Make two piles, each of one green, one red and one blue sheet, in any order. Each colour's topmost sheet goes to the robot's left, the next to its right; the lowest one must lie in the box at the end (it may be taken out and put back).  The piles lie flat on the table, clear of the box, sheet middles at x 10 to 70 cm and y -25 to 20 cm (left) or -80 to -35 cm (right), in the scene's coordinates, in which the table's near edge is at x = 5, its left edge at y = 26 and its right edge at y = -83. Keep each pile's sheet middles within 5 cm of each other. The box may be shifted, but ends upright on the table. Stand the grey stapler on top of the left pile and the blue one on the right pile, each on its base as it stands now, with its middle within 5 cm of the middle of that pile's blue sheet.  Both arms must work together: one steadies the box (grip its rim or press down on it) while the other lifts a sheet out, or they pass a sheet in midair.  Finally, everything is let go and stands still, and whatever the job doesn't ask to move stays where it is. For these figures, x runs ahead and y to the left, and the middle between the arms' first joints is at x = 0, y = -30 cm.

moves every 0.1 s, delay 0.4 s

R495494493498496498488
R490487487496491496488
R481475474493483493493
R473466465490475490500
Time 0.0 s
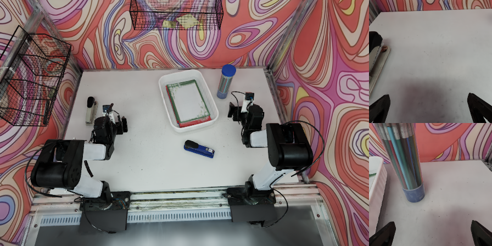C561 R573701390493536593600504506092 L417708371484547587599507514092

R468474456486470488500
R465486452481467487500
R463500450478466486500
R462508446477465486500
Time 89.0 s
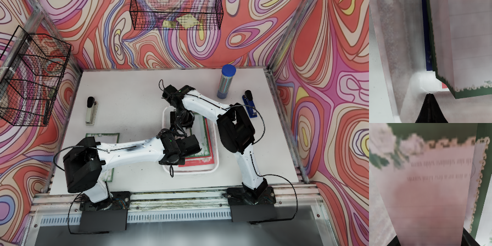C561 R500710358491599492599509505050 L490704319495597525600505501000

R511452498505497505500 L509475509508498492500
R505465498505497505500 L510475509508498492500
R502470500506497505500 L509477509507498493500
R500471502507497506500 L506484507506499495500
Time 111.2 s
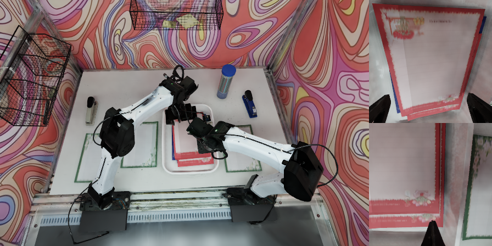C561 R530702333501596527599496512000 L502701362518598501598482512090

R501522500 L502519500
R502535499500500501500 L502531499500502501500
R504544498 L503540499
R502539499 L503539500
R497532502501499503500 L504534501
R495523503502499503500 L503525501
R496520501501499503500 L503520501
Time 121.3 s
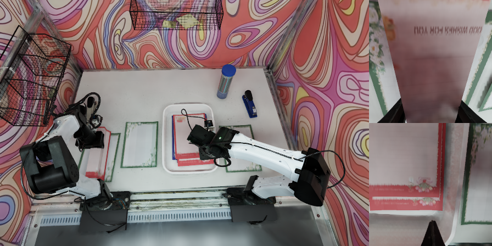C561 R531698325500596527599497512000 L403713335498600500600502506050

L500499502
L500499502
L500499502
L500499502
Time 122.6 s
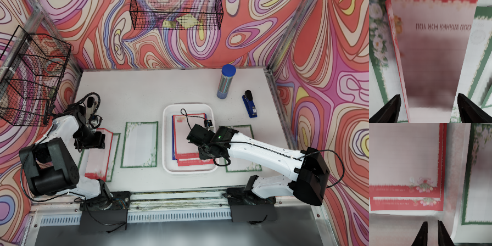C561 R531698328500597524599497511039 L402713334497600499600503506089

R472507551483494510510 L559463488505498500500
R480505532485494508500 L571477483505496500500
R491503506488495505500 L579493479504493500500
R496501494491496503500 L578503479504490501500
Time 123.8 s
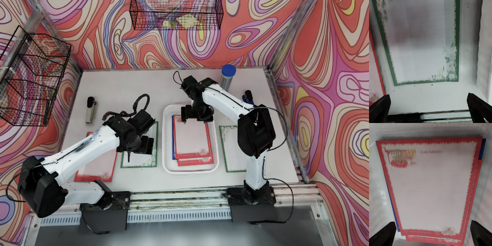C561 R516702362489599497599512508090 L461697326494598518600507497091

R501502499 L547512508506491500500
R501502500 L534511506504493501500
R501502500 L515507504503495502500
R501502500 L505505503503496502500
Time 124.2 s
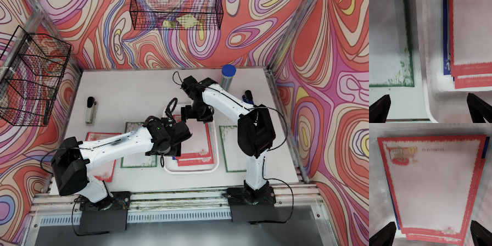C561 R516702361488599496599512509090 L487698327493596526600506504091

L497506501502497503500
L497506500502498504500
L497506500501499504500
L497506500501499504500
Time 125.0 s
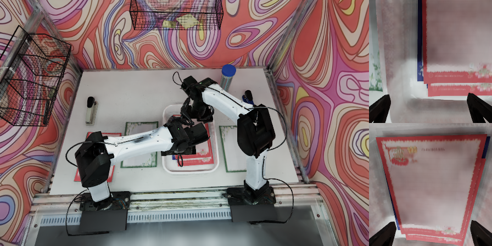C561 R516703361488599495599512509090 L496700329492595529599505510091

L499502500
hold
hold
hold
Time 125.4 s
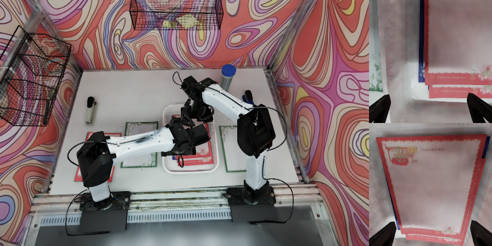C561 R516703361488599495599512509090 L496700329491595530599506511091

R501511501 L500512501499501500460
R501521502 L501523502500501501460
R501532505 L502537504499502501460
R499537508501499500500 L504545505500503501460
R497533510 L505540505500503499460
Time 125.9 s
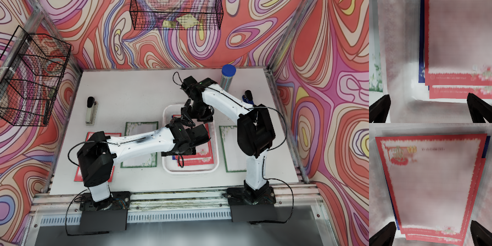C561 R516703361488599495599512509090 L496701329490595530599507511072

R495526510504498502500 L506532506501502497478
R495518509504499502500 L507521506501502496500
R495513508504499502500 L506516506501502497500
R495513507503499502500 L504516505
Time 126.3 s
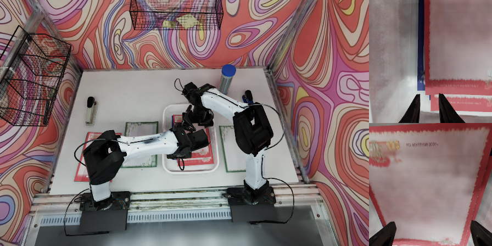C561 R518715360491599492599510508090 L495714329487595528599511510003

R496515505 L501519503
R497513504 L499516502
R498511503 L499513502
R498511503 L497512501
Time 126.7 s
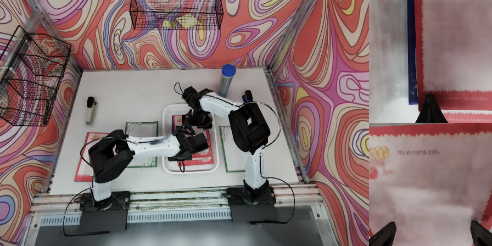C561 R517720361490599493599511508090 L497719330489595530599508509000

R498511502 L497512501
R498510502 L497512500
R498510502 L497512500
R498510502 L497512500
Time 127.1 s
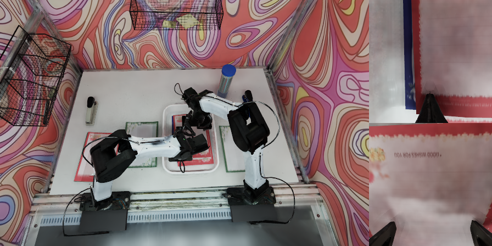C561 R517721362490599494599511508090 L497721330490595530599508509000

R498510502 L497512500
R498510501 L497511499
R498510501 L497511499
R498510501 L497511499
R498510501 L497511499
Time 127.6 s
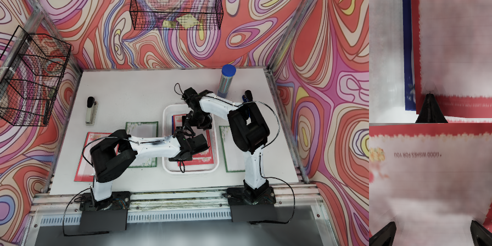C561 R518721362490599494599511508090 L497721330490595531599508509000

R498510501 L497511499
R498510501 L497511499
R498510501 L497511499
R493510501 L497511499
R488509500500499503500 L497510499
R479507500500499505500 L497511499
R471505500500499507500 L497511499
R461503500500499509500 L497510499
R454502499499499510500 L497511499
R461502498499499509500 L497511498
R472503497498500508500 L497511498
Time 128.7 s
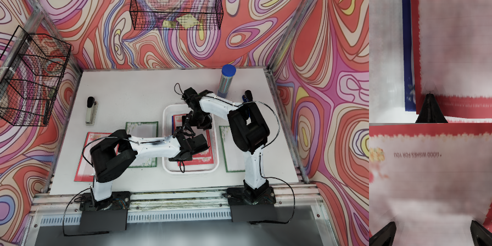C561 R517721362490599495599511508090 L497721331490594531599508508000

R481504497498500507500 L496510497497500501500
R483504497497500506500 L497510497497500501500
R484504497497500506500 L496510497497500501500
R484504497498500506500 L496510497497500501500
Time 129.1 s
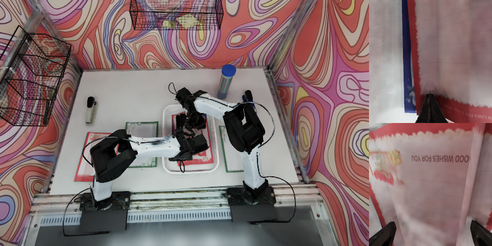C561 R510721362486599496599514509091 L497721331490594532599507508000

R485504497498499506500 L496510497497500501500
R486505497498499505500 L496510497497500501500
R487505496498499505500 L496510497497500501500
R487505496498499505500 L496510497497500501500
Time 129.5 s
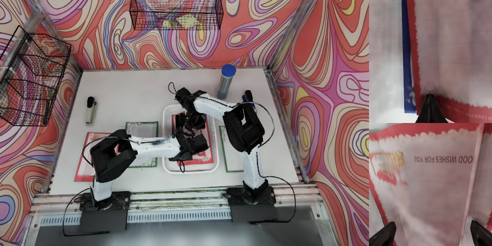C561 R509721363486599496599515508091 L497721331490594532599507508000

R487505496498499505500 L496510497497500501500
R488505496498498504500 L496510497497500501500
R488505496498498504500 L497510497497500501500
R488505496498498504500 L496510497497500501500
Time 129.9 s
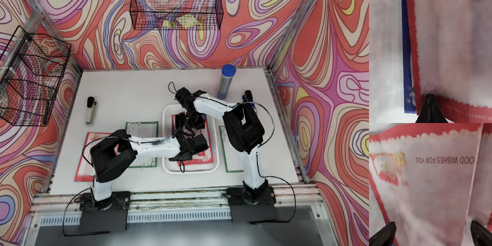C561 R509721363485599496599515508091 L497721331490594532599507508000

R488505496498498504500 L497510497497500501500
R488505496498498504500 L497510497497500501500
R488505496498498504500 L496510497497500501500
R488505496498498504500 L497510497497500501500
R485505496498498504460 L496510497497500501500
R482506496498498504460 L497510497497500501500
R483506495498498504472 L497510496497500501500
R495508496499500499491 L496510495496500501500
R500508495498500499492 L496511494496500501500
R501508495498500499493 L496510494495500501500
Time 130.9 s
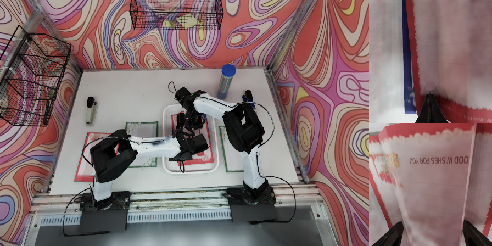C561 R505720363480598496597520509053 L497721332490594533599507509000

R501508495498500499493 L496510494495500501500
R501507495 L496510494495500501500
R501507495 L496510495496500501500
R501507495 L496510495496500501500
R501507495 L496510495496500501500
R501507495 L496510494495500501500
R501507495 L496510494495500501500
R501507495 L496510494495500501500
R501507495 L496510495496500501500
R501507495 L496510495496500501500
R501507495 L496510495496500501500
R501507495 L496510494495500501500
R501507495 L496510494495500501500
R501507495 L497501491495500501500
R501507495 L498492489496500501500
R501497495 L500474483496500501500
R501487495 L502455478496500500500
R502468495 L504439475497500499500
R503449497 L506427477499499497500
R510433498500500498494 L504433482500499496500
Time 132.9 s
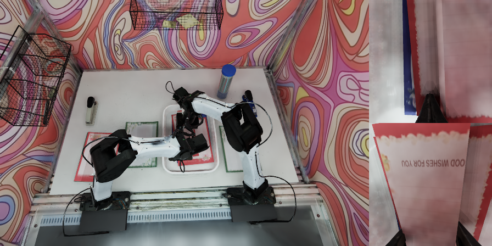C561 R504720363479598496597521509053 L497720331489594532599508509000

R516422498502501499495 L500446485500498497500
R526417495503501499495 L498465489
R533413493504501500505 L499476492
R533422494504501500500 L501480495500499496500
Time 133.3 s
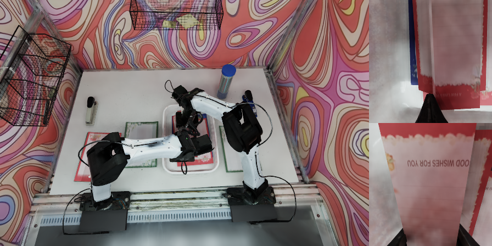C561 R503714361481598491598520509050 L499706325488595530599510507000

R530435493504501500500 L504480496500499495500
R522455493503499499500 L505482497501500495500
R517468494503499499500 L503487498500500496500
R513473497505498499500 L499495499
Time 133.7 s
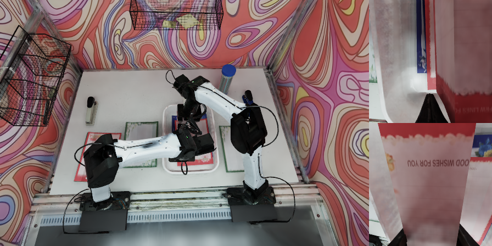C561 R508696361480598492598521507050 L498702323486595529599512508000

R511474499506498500500
R510474501507498500500 L499502500
R510474501507499500500
R509475501507499500500
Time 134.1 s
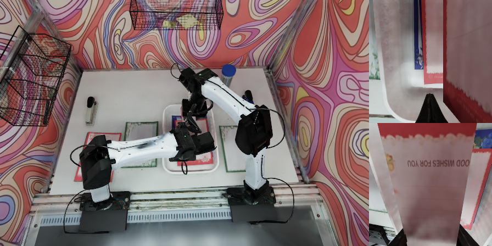C561 R511692359480597489598520505050 L499697322491595530599507508000

R507481502506499500500
R505490503503500499500
R503500502
R501504500
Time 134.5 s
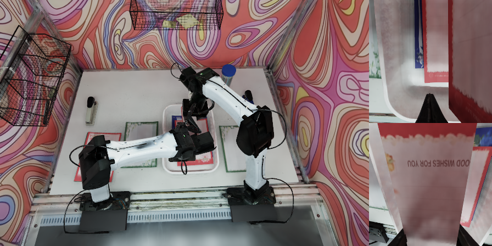C561 R512687359480598491597521507050 L499697322491595529599507508000

R500505500
R499505500
R499505500
R499505500
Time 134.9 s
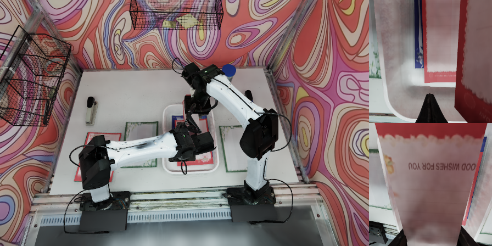C561 R513684360480598496598520509049 L499697322491595529599507508000

R499505500
R499505500
R499504501
R499503501
R499501501
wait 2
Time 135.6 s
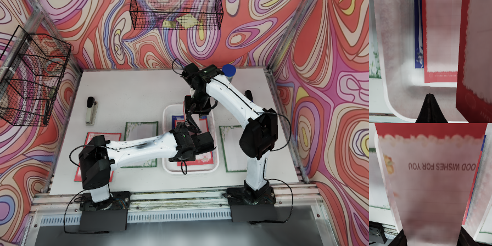C561 R513685359481598494598519508049 L499697322491595529599507508000

R510500498
R521500495
R545502488
R562496483503500502500
R574490480505499503500
R577489480506498503500
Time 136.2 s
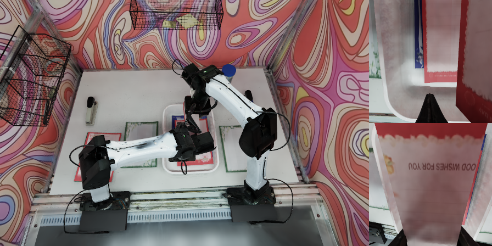C561 R515687359482598492598518507049 L499697322491595529599507508000

R577494479506496503500
R578500477504495502500
R572510478503493501500
R564517479503492501500
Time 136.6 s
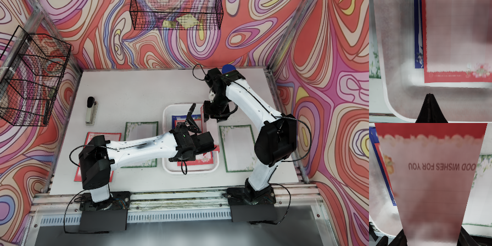C561 R540687354481598493598519500049 L499697322491595529599507508000

R540531483502491501500
R520540490504491501500
R504543498505491501500
R500542504506493500500
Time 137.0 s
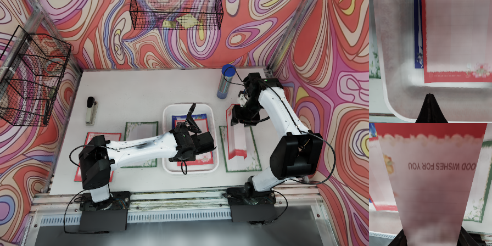C561 R567690349480598494598520496049 L499697322491595529599507508000

R499534508507495500500
R499530508506497500500
R499525507505498500500
R499522505504498500500
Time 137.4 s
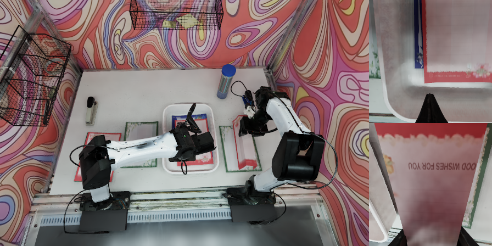C561 R572704344480598491598520501049 L499697322491595529599507508000

R499515503503498501500
R499509501
R498505500
R498503498
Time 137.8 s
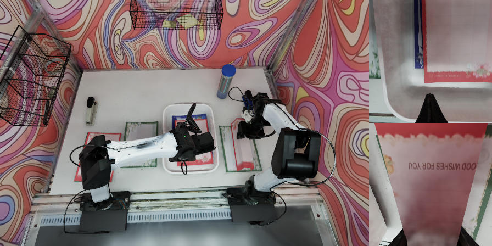C561 R572712346480598494598520503049 L499697322491595529599507508000

R498503497
R498503496
R499501498
hold
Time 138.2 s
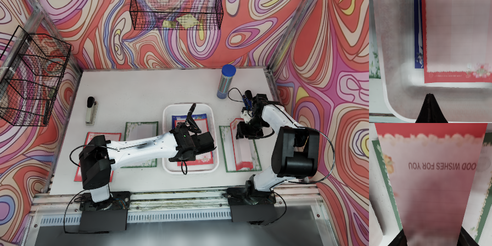C561 R572714347480598496598520504049 L499697322491595529599507508000

hold
hold
hold
R500499500500500500540 L503501512498500498540
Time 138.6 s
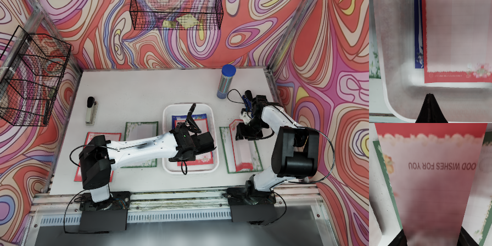C561 R572714346479598495598521505049 L499697322491595529599507508000

R500499500500500499540 L506503524495500495540
R496489499501500499526 L512505549489500490540
R492479498502500498500 L520503567484501484540
R479462491505500494500 L528500575482503480540
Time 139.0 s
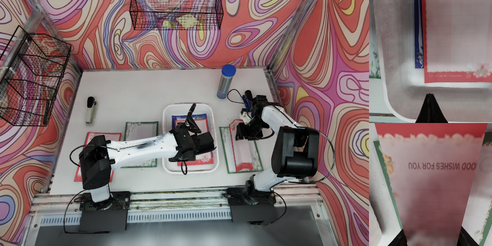C561 R572714346479598495598521505065 L499697322491595529599507508014

R466448486509500489500 L530500573482505478525
R450454477515501482500 L527499552484508481509
R443468469519504477500 L522498533487509485500
R440488467519508476500 L514495510491508490500
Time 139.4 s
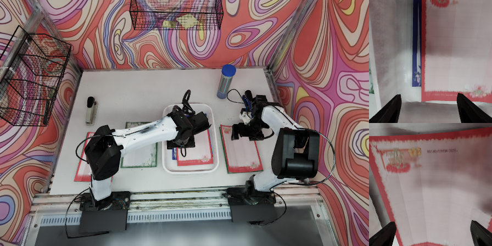C561 R569711345480598496598520507090 L500701343498599516599499515082

R446502471518514476500 L511492498494507493500
R452508486516518481500 L508491494497505496500
R452508499515518487500 L507491497499503496500
R460500510514517494500 L506492500500502497500
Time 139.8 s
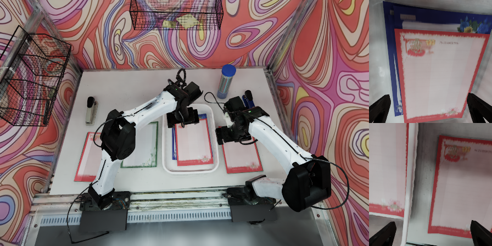C561 R545698334494599513597503525090 L504704361513599504598487514091

R468496513513514498500 L506492500500502497500
R483494512510510500500 L505493501500502497500
R492494510508507500500 L504495501
R497494509507505500500
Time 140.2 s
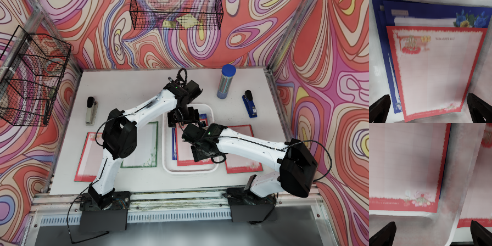C561 R528703326512597521597483519090 L505703359515599501598485512091

R498494509506504499500
R498494508506503499500
R497494508506502499500
R498495506505501499500
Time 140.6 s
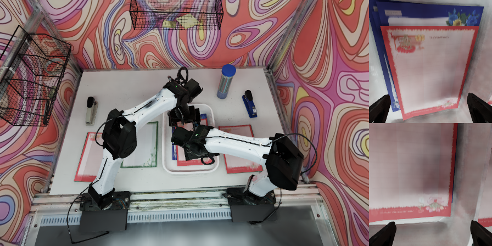C561 R524704327513596524598483512090 L506701359517598501598483510091

R499497504503501499500
R501499502
hold
hold
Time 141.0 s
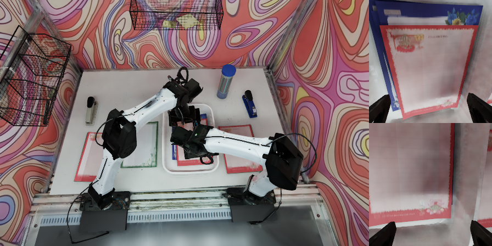C561 R523702329514595527598483510090 L506701359517598501598483510091

hold
hold
R505503499499499500460 L500503500
R509506500499499501460 L500505500
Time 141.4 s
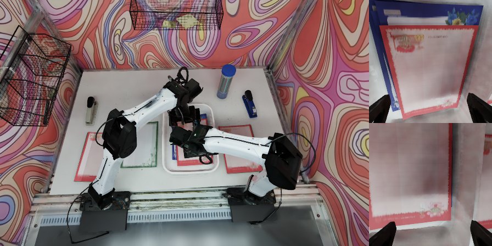C561 R523702329514595529598482508090 L506701359517598501598483510091

R519514500499499501460 L501513500
R526522500499499502460 L500521499500501501500
R525530501500498504460 L500534499
R518536502501497506477 L500543499
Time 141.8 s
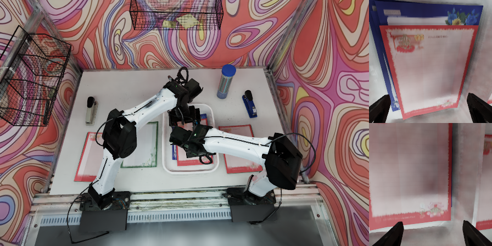C561 R524702329515595529598482509051 L506701359517598501598483510091

R506535503501497506500 L501541500
R497530504501497506500 L502534501
R490522505501497507500 L504524502
R492521503500497505500 L503519502
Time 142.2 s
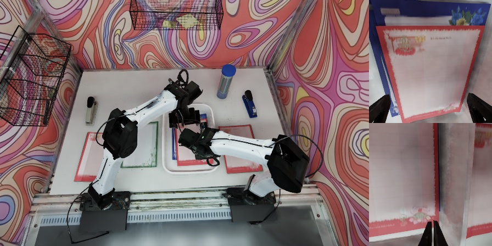C561 R534712329517595527598480507000 L506708359516599499598484510091

R495520500499498504500 L502519500
R497520499499498503500 L500521498
R498517498499499503500 L499519498
R499514498498499502500 L499515498
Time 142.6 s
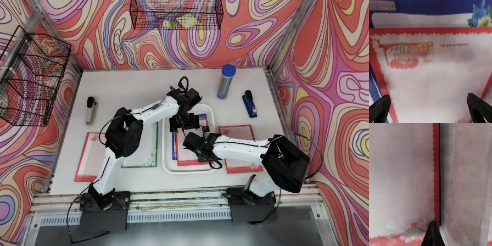C561 R534719330514595529598483508000 L506717359517599500598483510091

R500511497498499502500 L499512497
R500511496498499501500 L499512497
R500511496497498501500 L498512496
R501511496497499501500 L498512496
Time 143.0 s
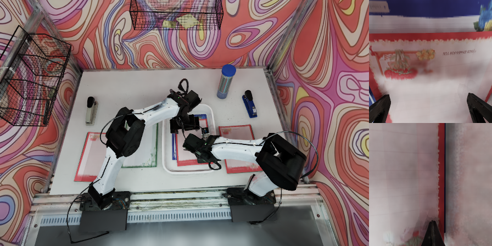C561 R534722330513594530598483509000 L507720360517599501598483509091

R501511496497499501500 L498512496
R501511495497499501500 L498512496
R501510495497499501500 L498511495
R501510495497499501500 L498511495
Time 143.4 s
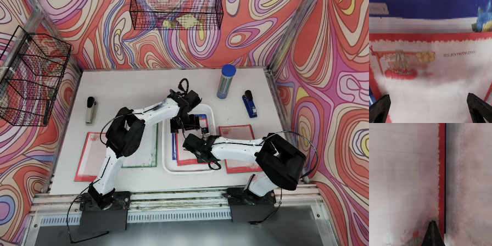C561 R534722331513594530598483509000 L507720360518598501598482509091

R501510495497499501500 L498511496
R501510495497499501500 L498511496
R501510495497499501500 L498511496
R501510495497499501500 L498511495
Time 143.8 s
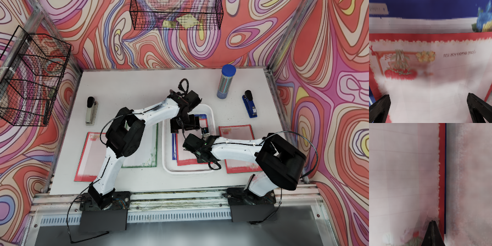C561 R534722331513594531598484509000 L507720360517598502598482509091

R501510495497499501500 L498511496
R501510495497499501500 L498511496
R501510495497499501500 L498511496
R501510495497499501500 L503511496
R501510495497499501500 L508510496
R501510495497499501500 L518509496
R501510495497499501500 L527507497
R501510495497499501500 L533507496
R502511494496499501500 L532506494497499501500
R503511493496499500500 L519507493496498501500
R503511492495499500500 L508508492495498501500
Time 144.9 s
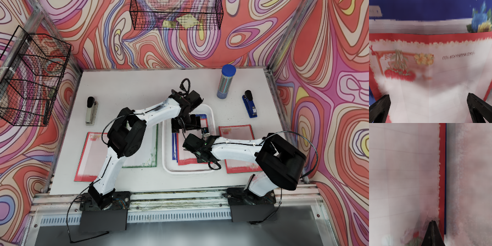C561 R533722331513594531598484508000 L511720361517599503598483507091

R503511492495499500500 L499508492495497502500
R503511492495499500500 L498508492495497502500
R503511492495499500500 L499508492495497502500
R503511492495499500500 L499508493495498502500
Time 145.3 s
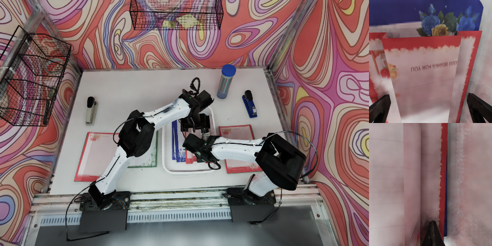C561 R533722332512594532598484508000 L519719362518598504598482505091

R503511492495499500500 L499507493496498501500
R503511492495499500500 L499507493496499501500
R503511492495499500500 L499507493497500501500
R503511492495499500500 L499507493497500501500
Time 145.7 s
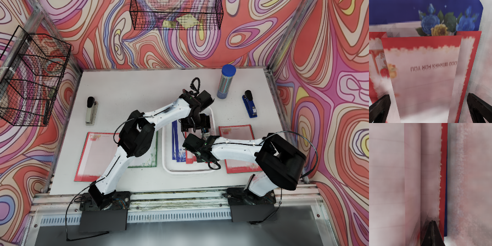C561 R533722332512594532598484508000 L519720362518598504598482507091

R503511492495499500500 L499507493497500501500
R503511492495499500500 L499506493497501501500
R503511492495499500500 L499507493497501501500
R503511492495499500500 L499506493497501501500
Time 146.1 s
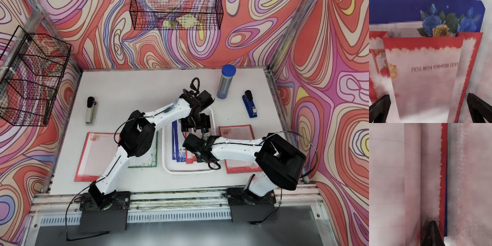C561 R533722332512594532598484508000 L519720362518598504598482508091

R503511492495499500500 L499506493497501501500
R503511492495499500500 L499506493497501501500
R503511492495499500500 L498506493497501501460
R503511492495499500500 L498506493497501501460
R503511492495499500500 L498505494498501500473
R503511492495499500500 L497503497499501501491
